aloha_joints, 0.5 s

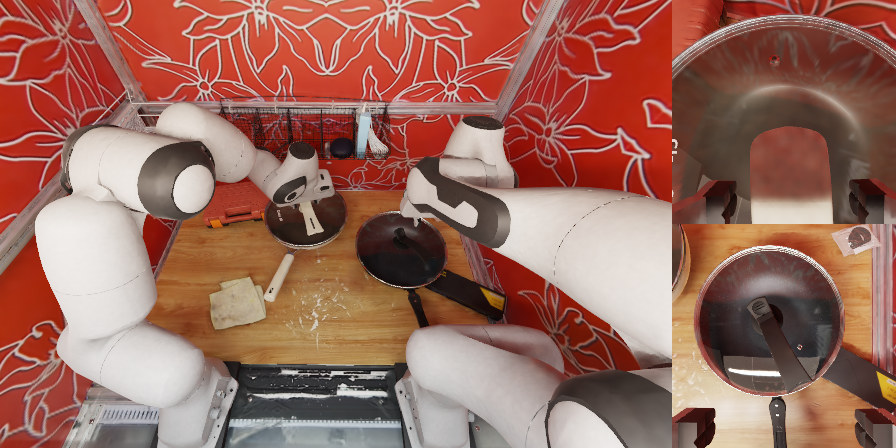R joints 1 -38 -1 -158 0 120 45, 329 -306 317, -1 1 -100, 0 -100 -1, 78. L joints -19 23 -5 -122 25 154 -17, 553 61 144, 22 7 -97, 29 -96 0, 65. Camera -121 -51 876, 62 0 -78, 1 -100 0
[-0.333, 0.407, -0.086, -2.133, 0.428, 2.681, -0.295, 0.83, 0.009, -0.669, -0.019, -2.764, 0.000, 2.086, 0.782, 1.00]

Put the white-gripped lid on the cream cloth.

[-0.336, 0.416, -0.085, -2.124, 0.429, 2.682, -0.297, 0.86, 0.009, -0.669, -0.019, -2.764, 0.000, 2.086, 0.782, 1.00]
